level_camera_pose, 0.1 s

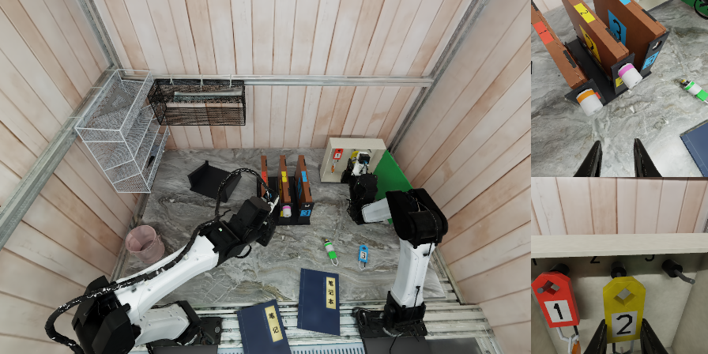R 362 727 659, 12 -1 99, 99 0 -12, 30. L 14 686 369, 39 70 60, 84 0 -54, 28. Camera 878, 1 78 62, 100 -1 0
R590682415512499599599500488030 L503672342539570560584500446028

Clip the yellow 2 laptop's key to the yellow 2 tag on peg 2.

R590682415512500599599500488000
